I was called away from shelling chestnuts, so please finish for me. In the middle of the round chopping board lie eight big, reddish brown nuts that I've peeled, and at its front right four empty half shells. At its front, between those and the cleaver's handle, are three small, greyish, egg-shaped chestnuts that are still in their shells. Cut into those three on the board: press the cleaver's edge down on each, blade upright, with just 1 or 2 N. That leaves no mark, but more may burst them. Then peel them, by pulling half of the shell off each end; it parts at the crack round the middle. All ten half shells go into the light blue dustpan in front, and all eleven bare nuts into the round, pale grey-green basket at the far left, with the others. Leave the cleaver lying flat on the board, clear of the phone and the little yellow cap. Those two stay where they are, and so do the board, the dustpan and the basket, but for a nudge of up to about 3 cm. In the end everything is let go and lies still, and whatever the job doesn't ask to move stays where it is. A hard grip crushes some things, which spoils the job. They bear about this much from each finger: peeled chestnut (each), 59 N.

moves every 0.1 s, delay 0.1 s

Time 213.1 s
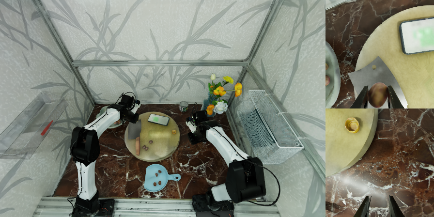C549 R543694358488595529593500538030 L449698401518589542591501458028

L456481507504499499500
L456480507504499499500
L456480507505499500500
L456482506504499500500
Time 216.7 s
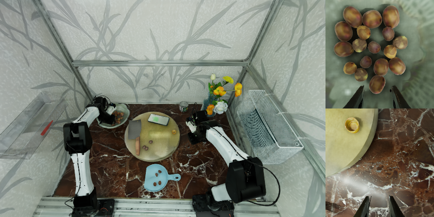C549 R543694358488595529593500538030 L403716409510595530596499471040

hold
hold
L500502498
hold
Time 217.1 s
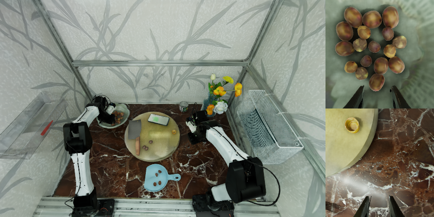C549 R543694358488595529593500538030 L403715408510595529596499471040

hold
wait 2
L500477496
L500455492
L505443492501498500500
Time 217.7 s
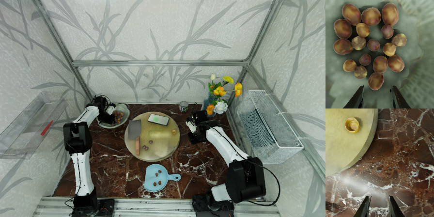C549 R543694358488595529593500538030 L403714407510596527596498471040

L509437493503496500500
L517441487504494500500
L526448481504492500500
L533459475503491500500
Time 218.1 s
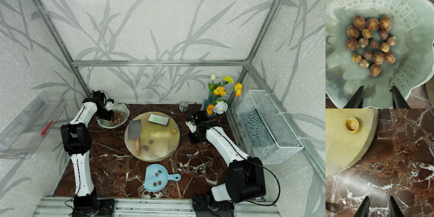C549 R543694358488595529593500538030 L406700406509595529597499474040

L534472471502490499500
L532483469502490499500
L530487472504489500500
L529486476506488500500
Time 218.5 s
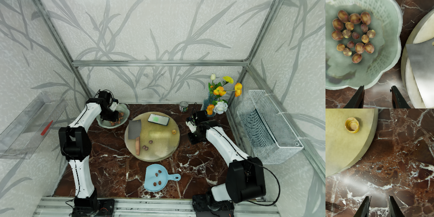C549 R543694358488595529593500538030 L418697396507596527598498479040

L530483480508488500500
L530482481509488499500
L529483480508488499500
L529484479508487499500
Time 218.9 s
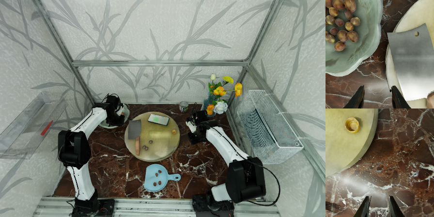C549 R543694358488595529593500538030 L429696387504596529599500486040

L529485478508487499500
L529486477507487500500
L528487477507487499500
L527487478507487499500
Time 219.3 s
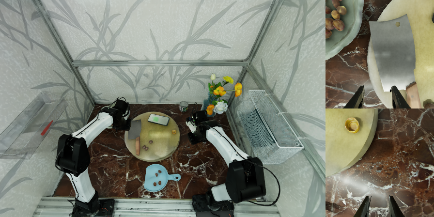C549 R543694358488595529593500538030 L439695380502595531600501492040

L526489476507487499500
L525491476507487499500
L523493478507487499500
L514493485506488499500
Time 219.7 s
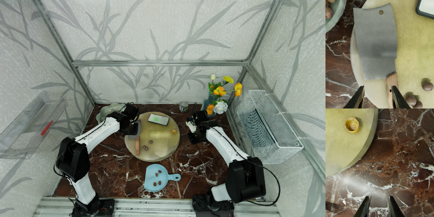C549 R543694358488595529593500538030 L451696371499594533600502499040

L509497490506489499500
L505500492506490499500
L504503492506491500500
L504501493506492500500
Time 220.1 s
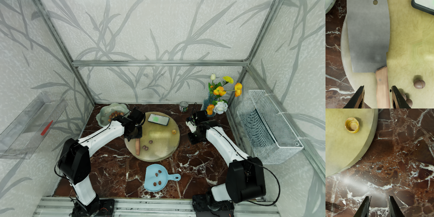C549 R543694358488595529593500538030 L455698368496594534600502506040

L504497496506494499500
L500498499505495499500
L497500500505496499500
L496502500504496500500
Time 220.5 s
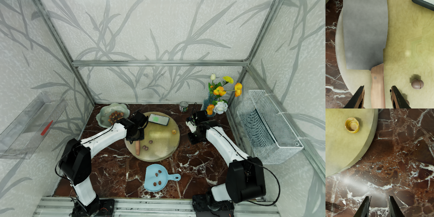C549 R543694358488595529593500538030 L457700366495593535600502509040

L496503500504497500500
L497502501504497500500
L497501500504498500500
L497499500503498500500
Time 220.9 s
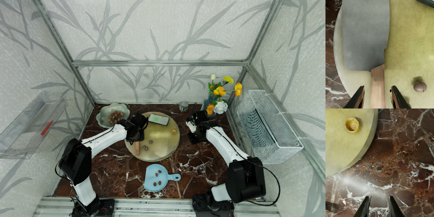C549 R543694358488595529593500538030 L457702366495593536599501510040

L497497500503498500500
L497496500503498500500
L497497499503498500500
L497496499503498500500
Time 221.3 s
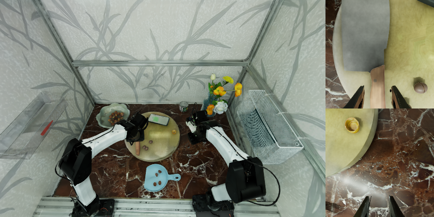C549 R543694358488595529593500538030 L457702366495593536599501510040

L497496499503498500500
L498494500503499500500
L500493501
L500495501
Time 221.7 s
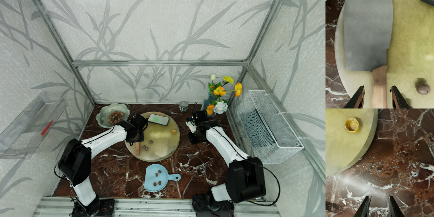C549 R543694358488595529593500538030 L456702366494593538599502512040

hold
hold
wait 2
L500508500
L500515500
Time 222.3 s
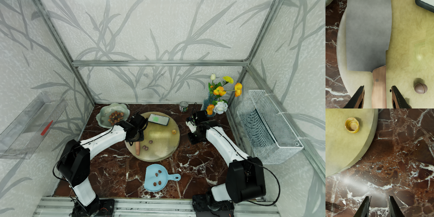C549 R543694358488595529593500538030 L456701366494592539599501512040

L500514500
L501515501
L502515503
L501517503
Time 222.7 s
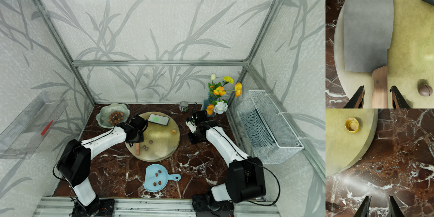C549 R543694358488595529593500538030 L456704366495592539599501512040

L501515502
L501516502
L501517502
L500520501
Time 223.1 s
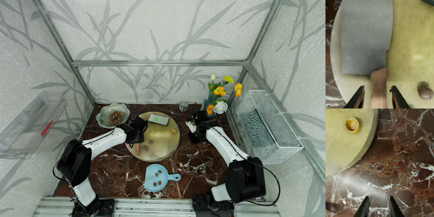C549 R543694358488595529593500538030 L456705366496591541599500512040

L500522500497500502500
L500521500497500502500
L500517501
L500514500
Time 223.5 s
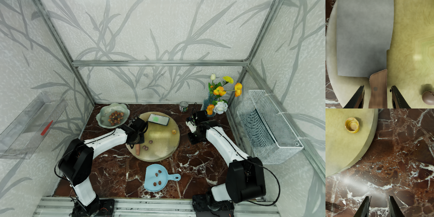C549 R543694358488595529593500538030 L456708367495591540599500512040

L499512500
L499512500
L499512499
L499511499
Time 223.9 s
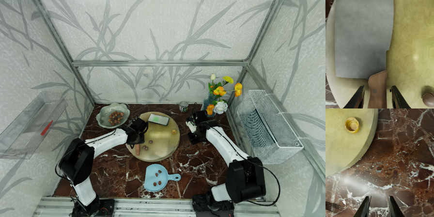C549 R543694358488595529593500538030 L456710367495592540599500512040

L499507499499500501460
L499502500500500500460
L499500500500500500475
L500500500500500500474
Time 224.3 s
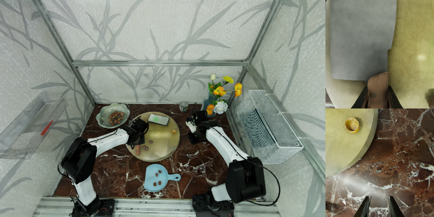C549 R543694358488595529593500538030 L456711366494592538599501512026

L500500500500500500474
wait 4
L494488498
L489475495
L488453490
L488431487
L492434493502500498490
L497445503506500496490
L499463507507500496490
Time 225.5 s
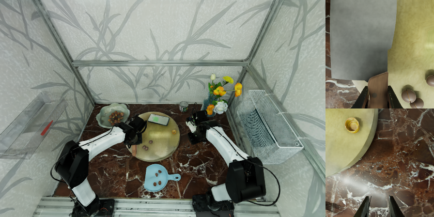C549 R543694358488595529593500538030 L453700362493594534599504511026

L498475505505500498490
L499476506505500497490
L500475508506500497490
L502468509506495490490
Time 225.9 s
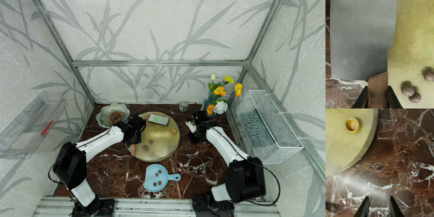C549 R543694358488595529593500538030 L452700361492594533599505511026

L504462509506491484490
L505463507506487479490
L505469504505485478490
L510476501504485477490
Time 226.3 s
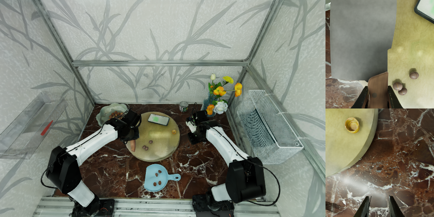C549 R543694358488595529593500538030 L452690363501593538598491519026

L516479500505485477490
L523484500507485476490
L527489500508484476490
L530494500510484476490
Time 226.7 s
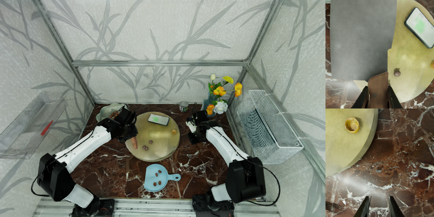C549 R543694358488595529593500538030 L454683362513589544588469535026

L534495501511485476490
L536494504513485476490
L535491507515484476490
L533489509517482476490
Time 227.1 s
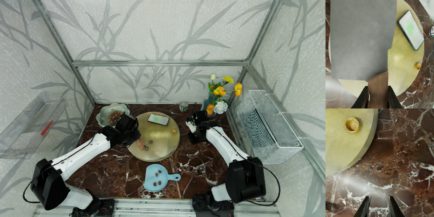C549 R543694358488595529593500538030 L462685358522583552576452544026

L532488510519482476490
L531487510520481476490
L530485511521481477490
L530483511522481477490
